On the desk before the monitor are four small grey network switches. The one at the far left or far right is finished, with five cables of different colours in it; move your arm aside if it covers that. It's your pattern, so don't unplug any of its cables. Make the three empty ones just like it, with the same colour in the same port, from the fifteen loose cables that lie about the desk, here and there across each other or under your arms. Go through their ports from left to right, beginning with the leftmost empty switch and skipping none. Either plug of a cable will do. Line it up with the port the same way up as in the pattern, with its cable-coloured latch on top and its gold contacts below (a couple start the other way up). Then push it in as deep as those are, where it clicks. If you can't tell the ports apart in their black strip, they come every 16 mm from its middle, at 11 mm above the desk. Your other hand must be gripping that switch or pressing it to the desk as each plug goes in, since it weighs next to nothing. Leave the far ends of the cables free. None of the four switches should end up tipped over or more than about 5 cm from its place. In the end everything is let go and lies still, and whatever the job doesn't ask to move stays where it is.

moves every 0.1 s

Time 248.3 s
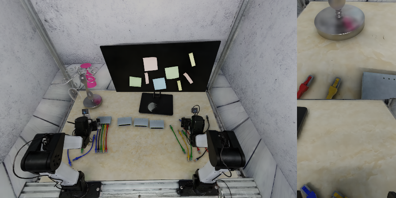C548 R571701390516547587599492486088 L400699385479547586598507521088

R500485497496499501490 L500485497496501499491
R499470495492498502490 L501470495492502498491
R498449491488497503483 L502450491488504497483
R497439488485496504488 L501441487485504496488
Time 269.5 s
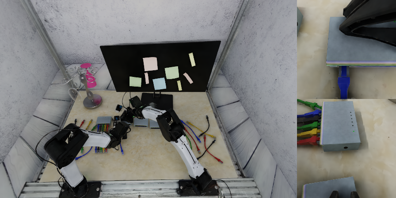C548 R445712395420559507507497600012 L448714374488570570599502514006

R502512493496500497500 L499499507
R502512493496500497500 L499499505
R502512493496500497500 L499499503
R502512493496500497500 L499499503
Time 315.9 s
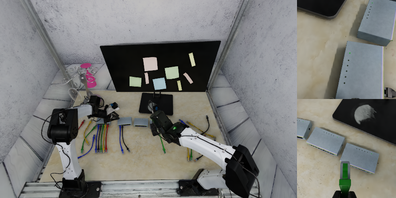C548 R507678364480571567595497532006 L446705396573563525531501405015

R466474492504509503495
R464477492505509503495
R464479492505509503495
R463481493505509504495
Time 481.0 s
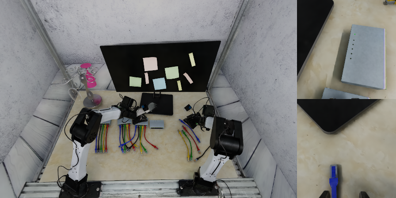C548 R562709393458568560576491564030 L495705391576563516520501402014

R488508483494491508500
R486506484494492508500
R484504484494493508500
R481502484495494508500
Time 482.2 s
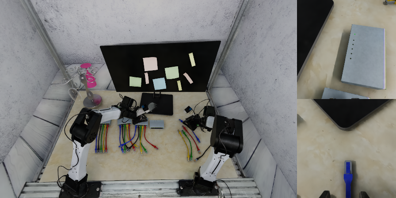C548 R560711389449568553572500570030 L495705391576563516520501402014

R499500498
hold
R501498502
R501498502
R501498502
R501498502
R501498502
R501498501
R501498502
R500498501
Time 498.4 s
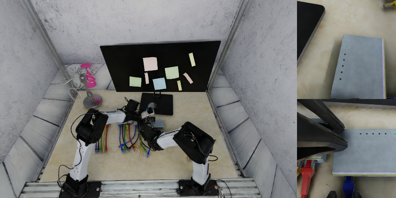C548 R504715375501566575600501499016 L503710389578560516518503402014

R504492491 L499483499498500503500
R504480490 L500463500498500503500
R515473487498503498500 L500464500
R526469486498507498500 L500466501
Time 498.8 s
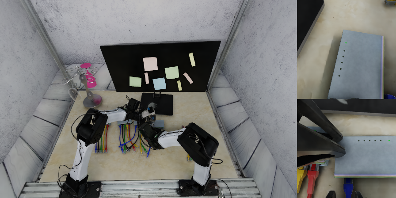C548 R505709375500566575600502498018 L503710389574566514519498402014

R540480482497510497500 L502466502503501497500
R550491480496513495500 L503466502504501496500
R557501477495515494500 L503466503505501495500
R559506475495515493500 L503466503504501495500
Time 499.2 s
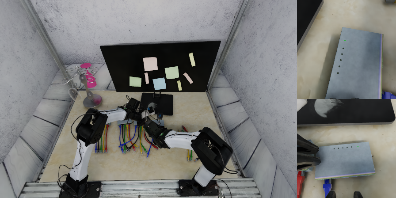C548 R515702373507566575599504487018 L502710388573567513520497402014

R558507475495514494506 L504466504505501495500
R558506476496514495506 L505468505506501494500
R557505476496514495506 L505475506505501495500
R555506476496514495500 L504486504503501496500
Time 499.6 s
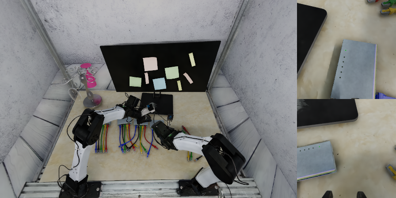C548 R530701370517566573597504474025 L503702389575565515520500402014

R554507476496514495505 L499499506501501497500
R555508475496514495500 L493507507
R555509475496514495505 L492513507
R554509474495513495500 L490518508
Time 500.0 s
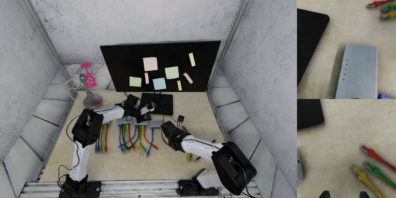C548 R545701367527566570592504461031 L502700390576563516519501402014

R552510475495513495505 L493519505
R551511474495512495500 L496520501
R549512474494512495500 L497521499
R548513473494511495500 L497522498498501502500
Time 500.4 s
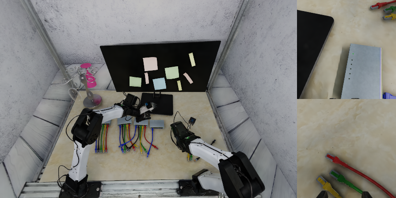C548 R559700364536565566586504449034 L501699392577562517519503402014

R546514474493510496500 L497523498497501502500
R545515474493509496500 L497521498497501502500
R542516476493509498500 L497515498
R539517478494508499500 L497507499
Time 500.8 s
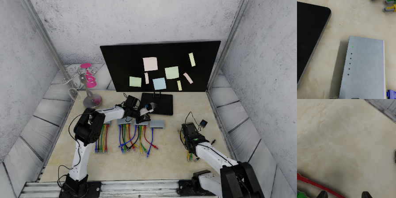C548 R576701359548565559577501436034 L501705391576563515518501402014

R537518479495507499500 L498502499
R535518480495507500500
R521515485496503500500
R517515487497502500500
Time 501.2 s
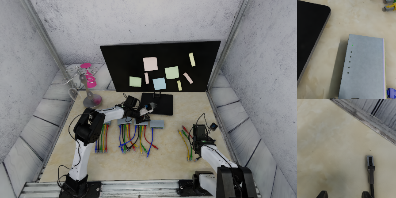C548 R590704355555566551568500426034 L500705391576563514518501402014

R514516488496502501500
R516518486496503501500
R511517488496502501500
R506517489496500501500
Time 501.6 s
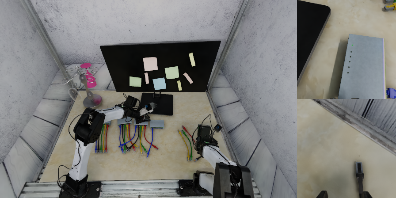C548 R596705354558565548564500423034 L500705391576563514518501402014

R504517489496500501500
R504517489496501501500
R503517489496501502500
R503516489496500502500
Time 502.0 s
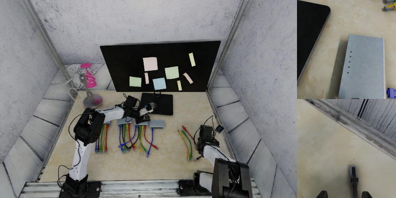C548 R599707353560565547562500421034 L500705391576563514518501402014

R503516488496500502500
R502516488496500502500
R499516489496500502500
R496514490496499502500
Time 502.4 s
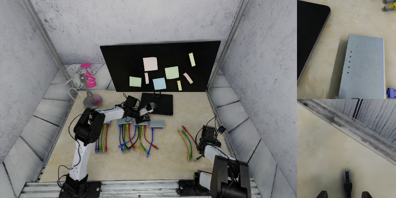C548 R602708352561565545560500420034 L500705391576563514518501402014

R494513490496499502500
R493513490496499502500
R493513489496499502500
R493514489495499502500
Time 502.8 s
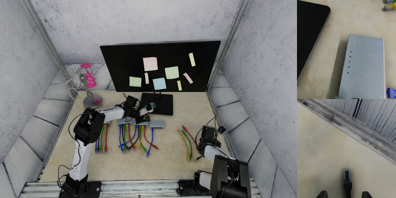C548 R602708352561565545560500420034 L500705391576563514518501402014

R495511490496499502500
R497506495497499501500
R497504496
R498503497
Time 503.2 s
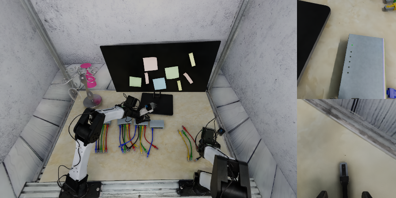C548 R601711350560567544560498420034 L500705391576563514518501402014

R498502498
hold
hold
hold
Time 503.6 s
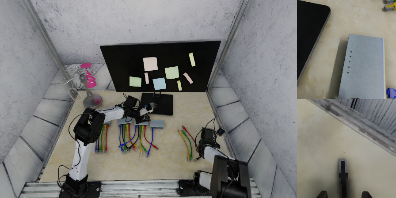C548 R601712350559568543561497421034 L500705391576563514518501402014

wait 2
R502505501501498500500
R503510502501496500500
R504513502501495500500
R504510505501494500500
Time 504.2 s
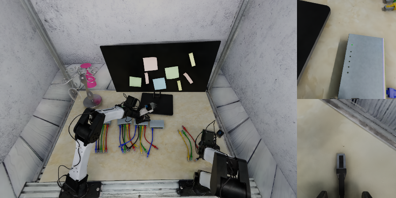C548 R601716348557570544563496423034 L500705391576563514518501402014

R504503508503495499500
R503501509504497499500
R503503508503498499500
R503506506
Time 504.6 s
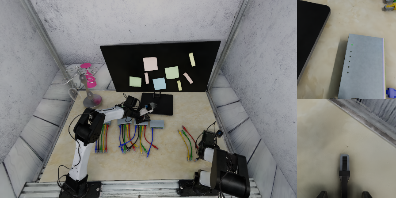C548 R601717350555569546566497425034 L500705391576563514518501402014

R504506506
R504503506
R504502504
R503502501
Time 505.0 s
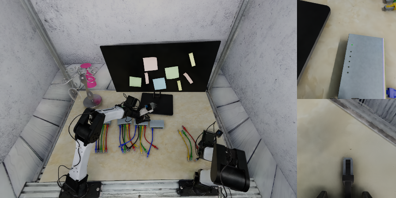C548 R601718351555568548566498425034 L500705391576563514518501402014

R502502500
R502502500
R502502500
R502501499
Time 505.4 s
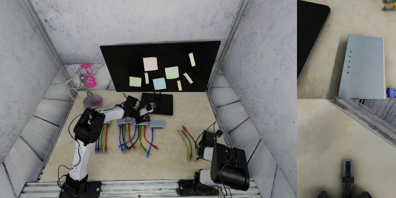C548 R602718352556568548566499425034 L500705391576563514518501402014

R501502499
R500501499
hold
R500501498
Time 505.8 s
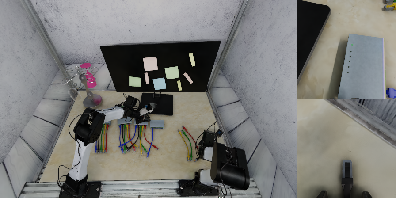C548 R602718352556568548566499425034 L500705391576563514518501402014

R499501498
R499502498
R499501499
R499501498499500500465
R499501499499500500465
R499502498499500500485
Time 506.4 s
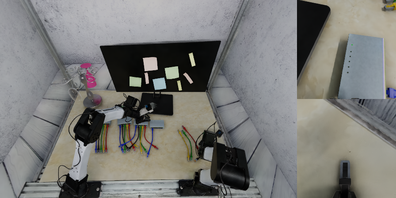C548 R602718352556567548566499425006 L500705391576563514518501402014

R500501499499500500495
R500501498499500500495
R500501499499500500495
R497485498
R494468498500498500495
R489447499500495500495
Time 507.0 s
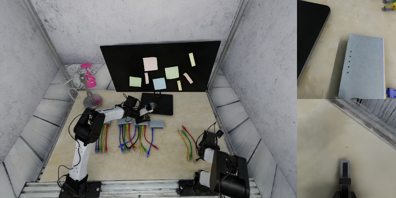C548 R601714350555568548567498426006 L500705391576563514518501402014

R486431504501491500495
R477431502499489500495
R469438495495487501495
R461449491493487502495
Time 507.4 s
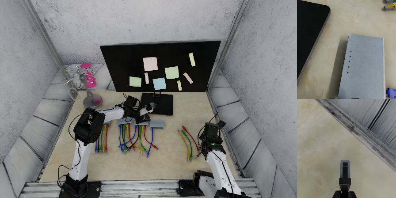C548 R593691353550565558576500435006 L500705391576563514518501402014

R459453488493489501495
R461460488496492501495
R467466488498495500495
R471471489499498499495
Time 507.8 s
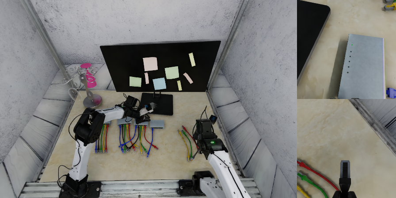C548 R578680350539570561585498448006 L500705391576563514518501402014

R471472491501500499495
R470472494503500499495
R470474495505501499495
R470478496505502499495
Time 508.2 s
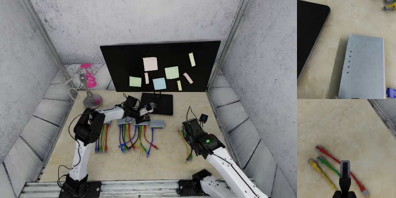C548 R564675348533571562590496457006 L500705391576563514518501402014

R469479496506502500495
R469480498507502501495
R468482498507502501495
R467484499507502502495
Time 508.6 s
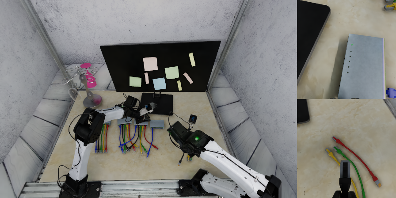C548 R551674345530572563593494463006 L500705391576563514518501402014

R465485500508501502495
R464487502508501503495
R463487502508500503495
R462488504508499503495
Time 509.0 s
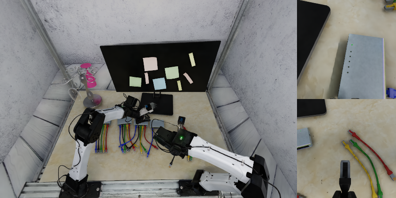C548 R538675344527571565595493469006 L500705391576563514518501402014

R460490504507498503495
R460494505507498503495
R458495507507497504495
R458499509507497504495
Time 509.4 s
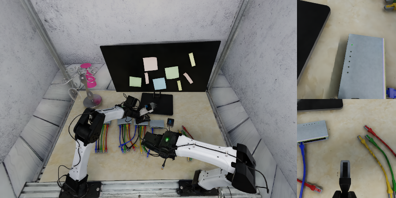C548 R527677343524572566596492474006 L500705391576563514518501402014

R456501511507496505495
R458507514507495505495
R460511517507495506495
R466517520507494506495
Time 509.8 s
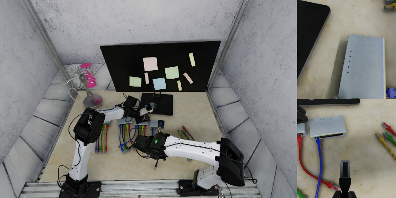C548 R516683344520571567597493479006 L500705391576563514518501402014

R473524522507493505495
R482530523506492503495
R486531525505492504495
R486531527505491505495
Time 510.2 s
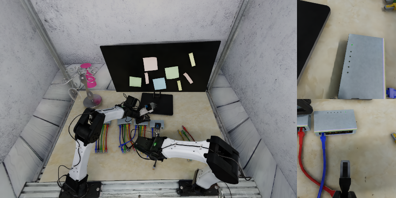C548 R513696349516570569599492486006 L500705391576563514518500402014

R485530528504491506495
R482530529504490506495
R481527530504490506495
R481515524505491507495
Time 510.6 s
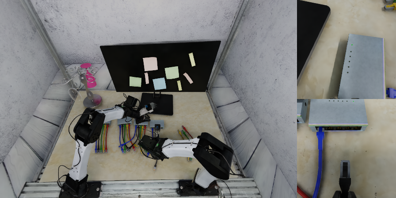C548 R514709355511572569599491493006 L500705391576563514518500402014

R482509525505493507495
R483504526506495507495
R486506527505497505495
R489506522504498504495
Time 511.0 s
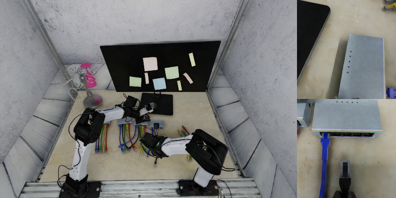C548 R512713360507571570600494497006 L500705391576563514518500402014

R489502520504498504495
R490498519504498505495
R490497519504499504495
R491496518504499504495
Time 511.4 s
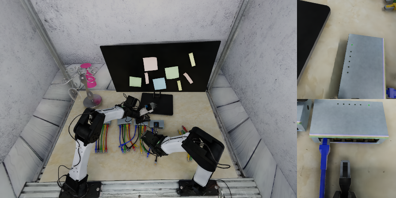C548 R512715364506571570600494498006 L500705391576563514518500402014

R490496517504499504495
R489494518504499504495
R489494518504500505495
R489492516504500504495
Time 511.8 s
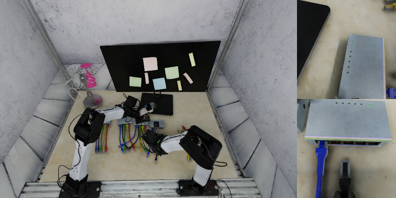C548 R512717365506571570600493498006 L500705391576563514518500402014

R488491514505500505495
R488490513505500505495
R489490512505500505495
R489491511504500504495
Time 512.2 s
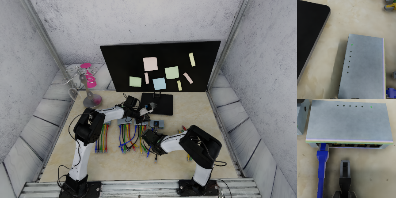C548 R512717366505571570600494498006 L500705391576563514518500402014

R490491511504500504495
R491492510504500504495
R494494507503500503495
R497497504
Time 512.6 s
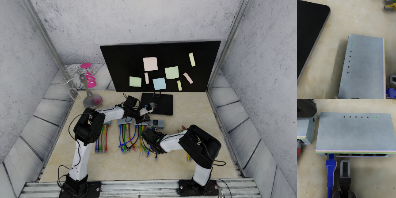C548 R509715368503569572600497498006 L500705391576563514518500402014

R498498501
hold
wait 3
R501504500500499500495 L509502500
R501507500500499501495 L517505499500499500500
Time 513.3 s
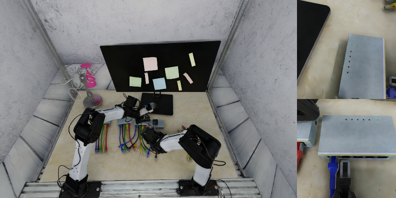C548 R509715369502568573600498498006 L501705391576563514518500402014

R501507500 L516505501
R502507499 L517511503
R503506497 L515515506
R504506496 L512519508
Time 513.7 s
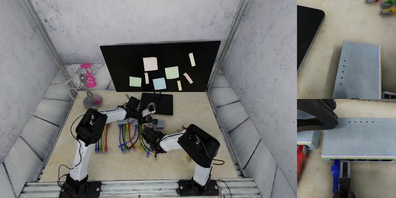C548 R508715370501568574600500499006 L504706390577563513517500401014

R505506497 L508519505
R505506498 L506516503
R504505499 L503514502
R504505500 L501517499
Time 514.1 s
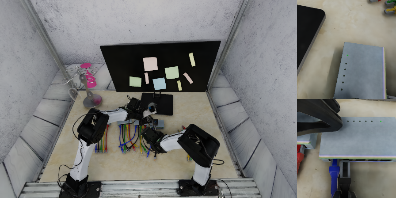C548 R508715370501568573600500499006 L506708390577562514518501402014

R503504501 L500520496
R502503501 L500517497
R501502500 L501513500
L501513499
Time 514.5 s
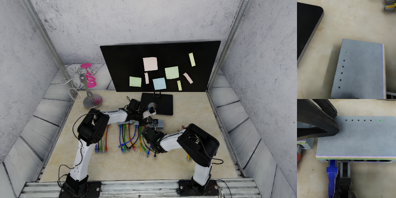C548 R509716370501568573600499499006 L506710389577562515518501402014

L501513499
L501513499
L501513499
L500513499
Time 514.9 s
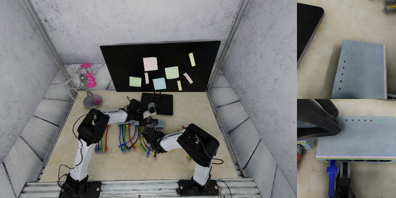C548 R509716370501568573600499499006 L506710390577562516518502402014

L500513498
R501500501 L499512498
R501500503 L498512497498499503500
R501500503 L498512497498499503500
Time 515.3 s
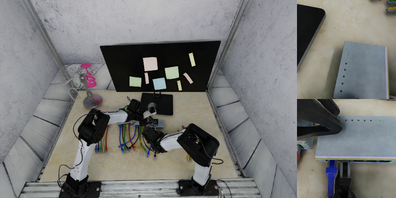C548 R509716371502569573600499499006 L506710390578561516519502402014

R500500502 L498512497498499503500
R499499501 L498512496498500503500
R498499501 L498511496498500503500
R498499501 L497511496498500503500
R498499501 L497511496498500503500
R498498501 L497511496498500503500
R498498501 L498511496498500503500
R498498501 L498511496498500503500
R499498501 L497511496498500503500
R499498501 L497511496498500503500
R499498501 L498511496498500503500
R499498501 L498511496498500503500
R499499502 L498511496498500503500
R498499503500499501495 L497511496498500503500
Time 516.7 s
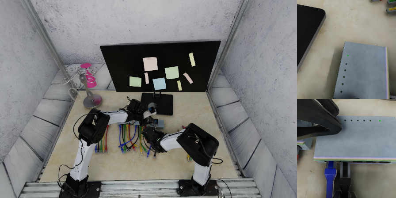C548 R509716371501569573600499499006 L507710390578561516519502402014

R498499504 L497511496498500503500
R498499505 L497511496498500503500
R499499506 L497511496498500503500
R500499508 L497511496498500503500
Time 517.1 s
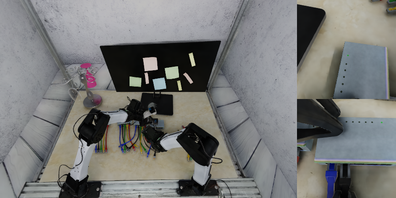C548 R509717372501569572600499500006 L507710390578561516519502402014

R500499508 L497511496498500503500
R500499509 L497511496498500503500
R500499507 L497511496498500503500
R500499506 L497511496498500503500
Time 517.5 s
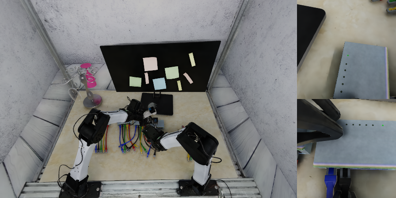C548 R509717373501570572600499500006 L507710390578561516519502402014

R500499505 L497511496498500503500
R500499505 L497511496498500503500
R500499504 L497511496498500503500
R499499503 L497511496498500503500
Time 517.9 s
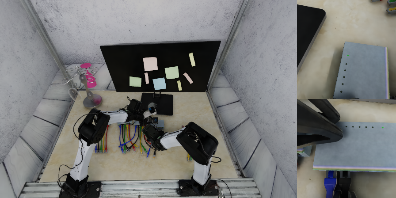C548 R509717374501569572600499500006 L507710390578561517519503402014

R499499502 L497511495497500503500
R499499502 L497511495497500503500
R499499502 L497511495497500503500
R499499502 L497511495497500503500
L497511496498500503500
R500499502 L497511495498500503500
R499499501 L497511495497500503500
L497511495497500503500
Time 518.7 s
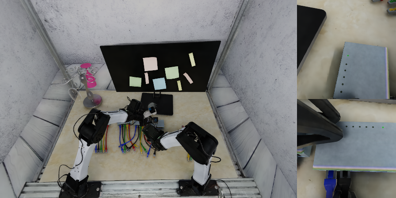C548 R509717374501569572600499500006 L507710390578560517519503402014

L497511495497500503500
L497511495497500503500
R500499500501500500514 L497510495497500503500
R500500499501500500510 L497508495497500503500
R502499498501500500511 L497506495497500503500
R506501494 L497504496497500503500
